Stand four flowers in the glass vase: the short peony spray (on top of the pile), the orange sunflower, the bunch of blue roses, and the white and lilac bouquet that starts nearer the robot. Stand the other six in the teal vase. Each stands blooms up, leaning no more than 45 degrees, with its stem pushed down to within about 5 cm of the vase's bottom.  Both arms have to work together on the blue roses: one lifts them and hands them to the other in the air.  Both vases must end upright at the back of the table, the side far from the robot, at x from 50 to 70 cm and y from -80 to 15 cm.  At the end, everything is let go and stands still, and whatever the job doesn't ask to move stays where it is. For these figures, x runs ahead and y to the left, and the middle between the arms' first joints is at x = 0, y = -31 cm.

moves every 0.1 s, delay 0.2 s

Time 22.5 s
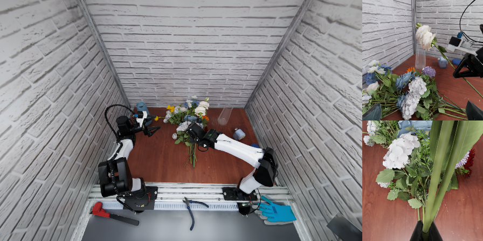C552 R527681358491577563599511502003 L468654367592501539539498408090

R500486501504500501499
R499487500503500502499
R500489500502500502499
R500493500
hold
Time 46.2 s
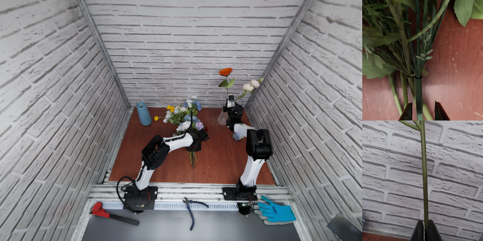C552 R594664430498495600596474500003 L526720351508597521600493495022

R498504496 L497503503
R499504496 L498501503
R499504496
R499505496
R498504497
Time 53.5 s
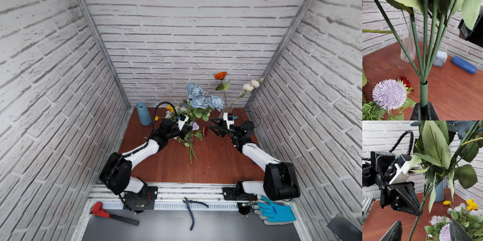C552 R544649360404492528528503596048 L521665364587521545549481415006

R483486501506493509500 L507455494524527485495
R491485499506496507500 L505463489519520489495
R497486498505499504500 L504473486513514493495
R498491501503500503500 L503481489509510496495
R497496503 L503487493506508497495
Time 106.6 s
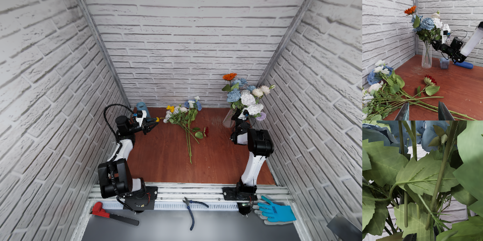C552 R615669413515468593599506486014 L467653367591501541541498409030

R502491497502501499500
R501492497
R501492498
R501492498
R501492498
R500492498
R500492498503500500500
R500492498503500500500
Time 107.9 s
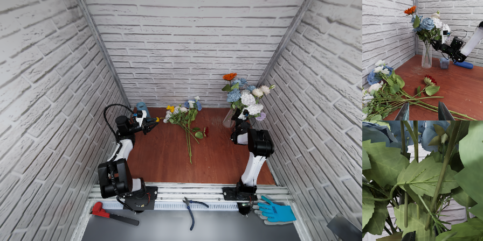C552 R615669413516469594599505485018 L467653367591501541541498409030

R499493498503500500500
R499493498503500500500
R498494494502500498500
R499494489500501496500
R498494485499501494500
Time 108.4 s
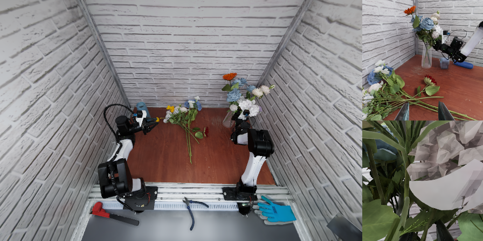C552 R615670413516469594599505485020 L467653367591501541541498409030

R497492485499501494500
R496489483500501494500
R495485482501500494500
R493483478501499495500
R491481476501499496500
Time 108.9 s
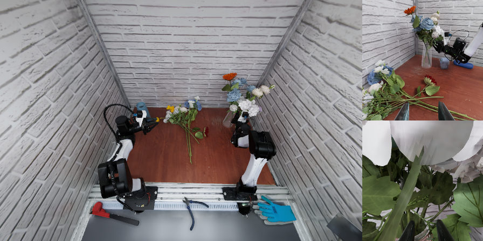C552 R614674408516476596599498484020 L467653367591501541541498409030

R488482472500498498500
R487483469499498499500
R483484465497496501500
R479485463496495502500
R478486462495494503500
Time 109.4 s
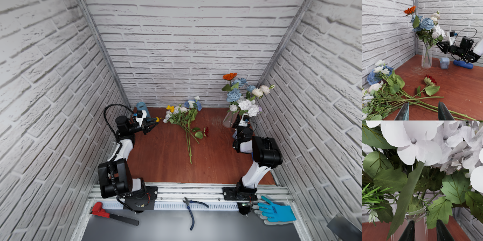C552 R612674397516484598598495483020 L467653367591501541541498409030

R478489462494494504500
R477493460492494505500
R476496458491493506500
R483498473493495506500
R490502488495496505500
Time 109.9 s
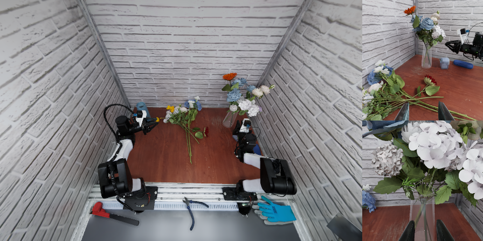C552 R604670380510494599599496489020 L467653367591501541541498409030

R495506501496498503500
R495504503498498503500
R496496502502498502500
R495491502504498502500
R496489502504498501500
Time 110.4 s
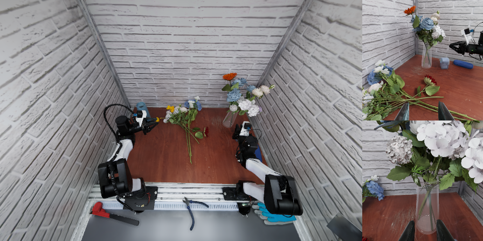C552 R602672374508502600600498492020 L467653367591501541541498409030

R497488501504499501500
R499488501504499501500
R499489501504500500500
R500490501504500500500
R500491501
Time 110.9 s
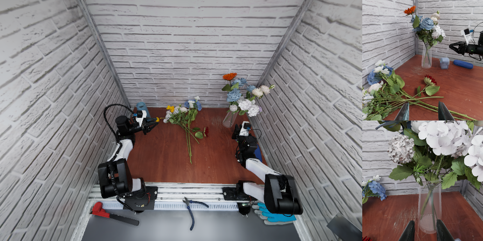C552 R601672374507502600600500493020 L467653367591501541541498409030

R501494501
R501497501
hold
hold
hold
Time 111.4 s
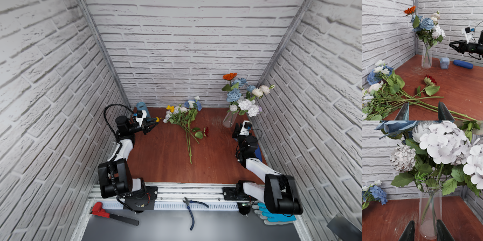C552 R601669375507498600600500493020 L467653367591501541541498409030

R495496498499492499500 L510508507493492501500
R489492497499483499500 L519517514485484501500
R485488496499476499500 L527524519479476502500
R482488495498473499500 L526530523476471503500
R475492494496470500500 L522537528472466503500
R472494492495468500500 L519542531469463503500
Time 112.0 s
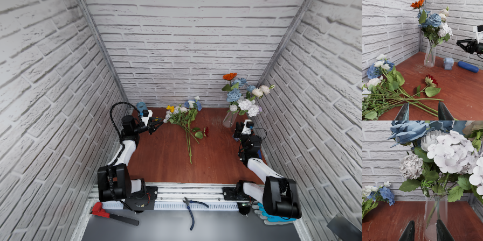C552 R600665374494496600600499506020 L475655369586507550550489414030

R472494491495467500500 L516542531468462504500
R473495490495468500500 L512538532470462504500
R473496490494468500500 L510532534472461504496
R474499490493467500500 L510530533473461504500
R476497490493467500500 L511530530474462504500
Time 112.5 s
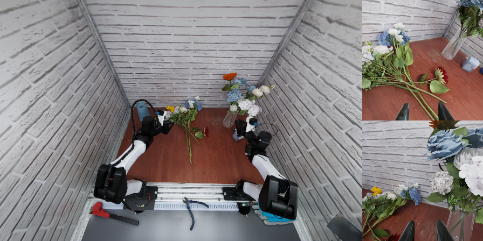C552 R593657373461496592592497539020 L489669376565533569576467444029

R477497489493467501500 L510531527474462504500
R477497487493468501500 L509532525474463504500
R479498486493469501500 L510533522474463504500
R480497486494470501500 L511533520474463505500
R482496487493470501500 L511534516473464505500
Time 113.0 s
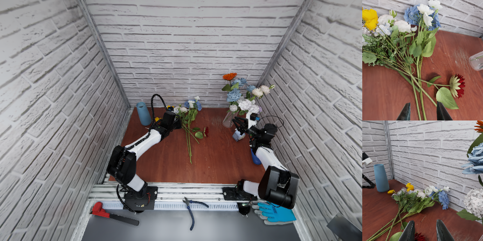C552 R585652372429499571571496571020 L501679387535560572591461488027

R487500489493478501500 L511537513473465505500
R492502491494487501500 L509541510472465506500
R497507492494493502500 L503545505475471507495
R499509496494497502500 L498548500478476507495
R501508498495499502500 L488551494484483507500
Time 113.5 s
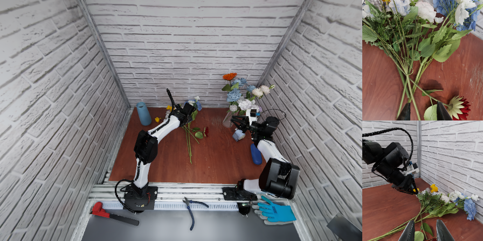C552 R580648369412501548548496587020 L513688398509580560588465534026

R501508499495500502500 L487548497489489506500
R501508500495500502500 L488534497494493505500
R501508500495500502500 L491523499496496505500
R501508500496500501500 L493517499498497504500
R501506500 L493514499498498504500
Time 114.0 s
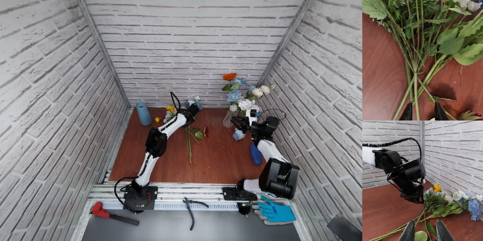C552 R580648368411501546546498589020 L513702398498588547582474551022

R500503500 L493513499498498504500
L493513499498498504500
L494512499498498504500
L495511499498499504500
L496506498
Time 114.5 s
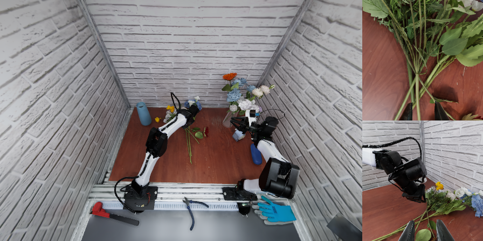C552 R580650368411501546546503589020 L513703398497588547582475552022

L497501498
L498498499
L499498499
L500497500
L500497500
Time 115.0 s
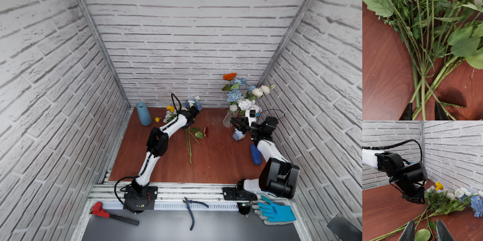C552 R580650368411502546546502589020 L512706398493589546582479553022

L501497500
L501497501
L501497501
L501497501
L501497501
L501508507
L501519513501500499500
L501528518
L501536519
L501534516
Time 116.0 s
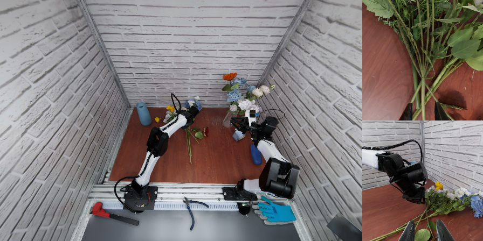C552 R580650368411502546546502589020 L511707399493589546582478554022

L503527513
L504518510
L504514509
L504511507
L504511505
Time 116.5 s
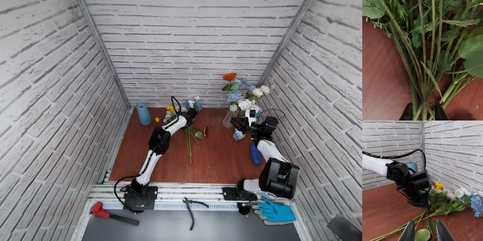C552 R580650368411502546546502589020 L510716404492589546581479554022

L504508504
L504507504
L504507503
L504507503
L504507503
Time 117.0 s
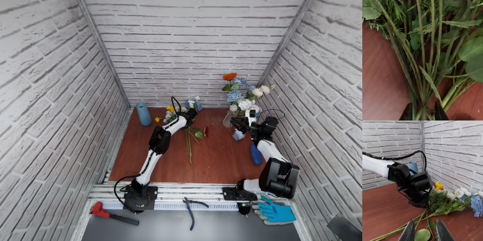C552 R580650368411502546546502589020 L510718405492588546581479554022

L504507502
L503505502
L503501502
L502498502
L502498502
hold
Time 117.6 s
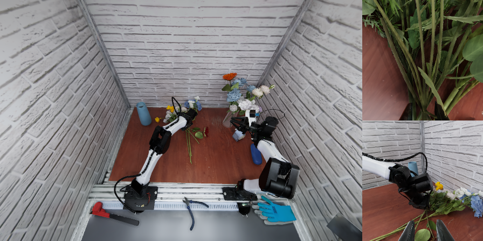C552 R580650368411502546546502589020 L511720405493589546582479553022

hold
hold
hold
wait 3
L499501499500499500478
L499501499500499500478
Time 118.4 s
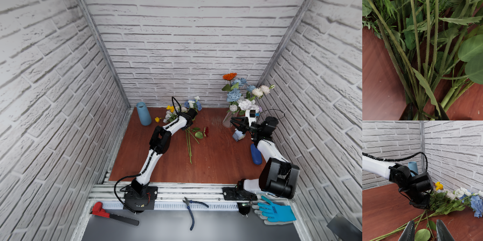C552 R580650368411502546546502589020 L511719406494589546582478553022

L499501499500499500493
hold
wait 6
L499500499500500500514
L499501499500500500513
L499500499500500500510
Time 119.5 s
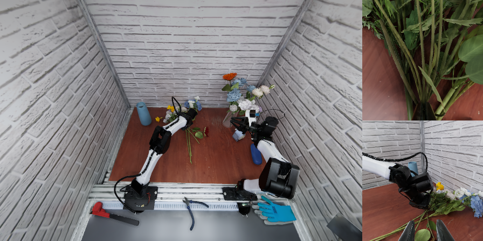C552 R579650368411502546546501589020 L511719406494588546582478553003

L499498499
L501494502
L501494502
L501495502
L501497503
L501497504
L501498504
L501498504
L501498504
L501498504
L501498504
L501498503
L501498503
L501499502
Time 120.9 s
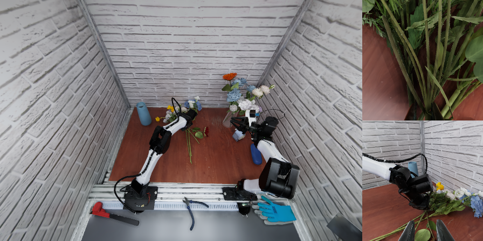C552 R579650368411502546546501589020 L511721405493589546581478554014

hold
hold
L500502499
L500502499
L500502499
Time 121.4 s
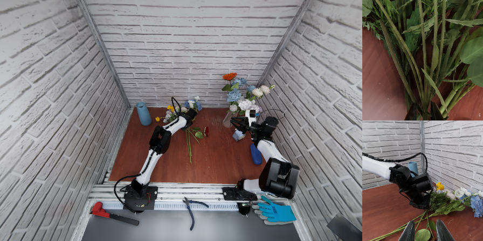C552 R579650368411502546546501589020 L511720406494588547581477553014

L500502499
L500502499
L500502499
L500502499
L500502499499500500486
L500502499499500500486
L500502499499500500492
L500502499499500500495
L500502499
hold
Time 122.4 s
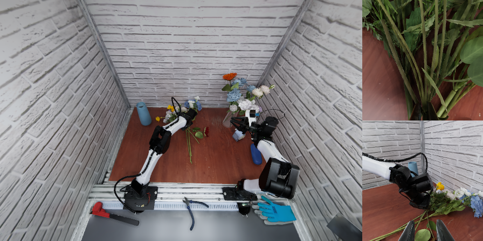C552 R579650368411502546546501589020 L511720406494588547582477553005

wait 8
L500493497
L500484494501500501497
L500471490504500503497
L500458486508500505497
L497443482514499508497
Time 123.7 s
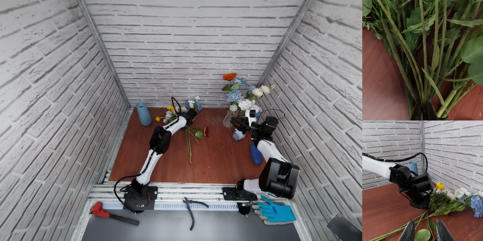C552 R579650368411502546546501589020 L511720406494589546582478553004

L498429479520499511497
L497419481525499513497
L493416484529499514497
L481417489528499513497
L470418493527500513497
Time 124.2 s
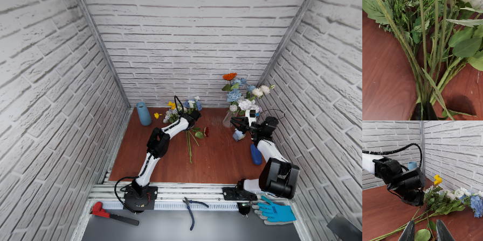C552 R579650368411502546546501589020 L512706397486582556585482549004

L459413499527503512497
L450407502528505511497
L445406505527507510497
L445405507527507510497
L447406506526508510497
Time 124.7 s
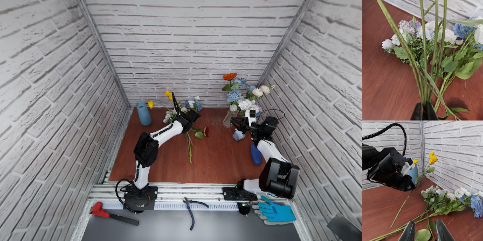C552 R579650368411502546546501589020 L501683393481563575591483538004

L449409503525510511497
L451412500524510511497
L454413499524511510497
L456414501525513510497
L456415503525514511497
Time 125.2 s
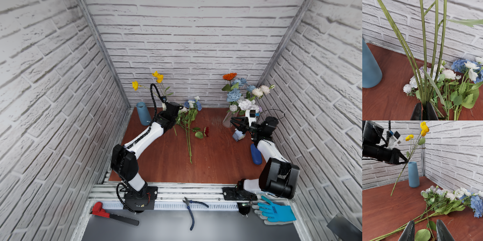C552 R580650368411502546546501589020 L478654396482541589595485526004

L457422510526515512497
L460427515528517513497
L463432524531520515497
L464432530534522516497
L468437533534522516497
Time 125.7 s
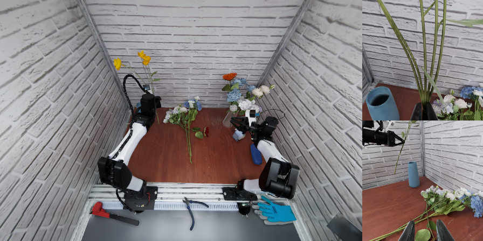C552 R580650368411502546546501589020 L455631402489518598599492513004

L474440533533522516497
L481442526531520514497
L483443519529517512497
L486454512524513509497
L487466509519509507497
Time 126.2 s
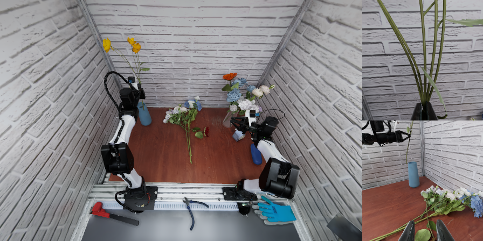C552 R580650368411502546546501589020 L435623421506493600600504494004

L496471501515506505497
L503472495512504504497
L508469490511503503497
L507467488511502503497
L506468489511501503497
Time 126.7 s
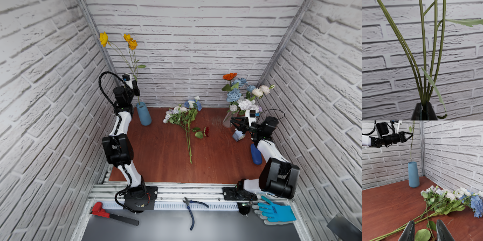C552 R580650368411502546546501589020 L428622428514485598599508487004

L506469489510501503497
L505471490509501502497
L503477491507500502497
L502484492505500501497
L502489493503500501497
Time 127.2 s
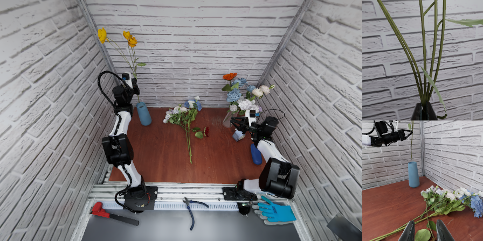C552 R580650368411502546546501589020 L429617427516479597598510486004

L501493495
L500498498
L500504500
L500506502
L500506502
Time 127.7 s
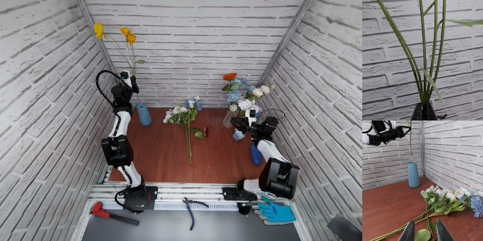C552 R580650368411502546546501589020 L430612424516474595598512487003

L499506502
L499506502
L499506502
L500506502
L500506502
L500505502
L499505502
L499504501
L500504501
L500504501
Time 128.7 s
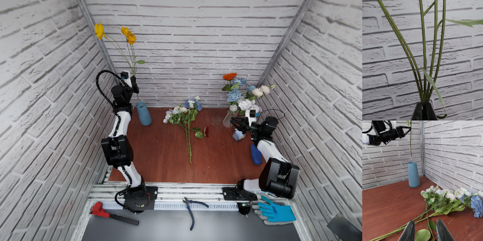C552 R580650368411502546546501589020 L430612424516475595598512487003

L500502501
hold
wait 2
L501509501498500498498
L501518502496501497498
L500526501496501496498
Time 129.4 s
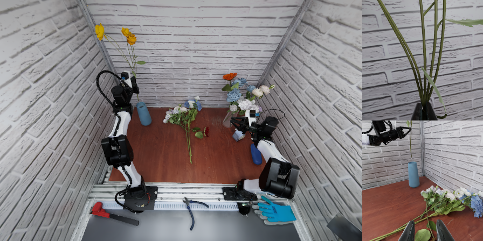C552 R580650368411502546546501589020 L430613425516476596598512487003

L500527500497500496498
L499527498500500497498
L497524496503500497498
L495523495505500497498
L494524494506500496498
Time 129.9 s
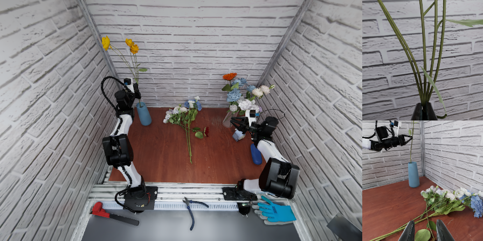C552 R580650368411502546546501589020 L430628426516484597599508485003

L493525497504500496498
L491529500502500497498
L493533505499500499498
L496538508496500500498
L498541511493500501498
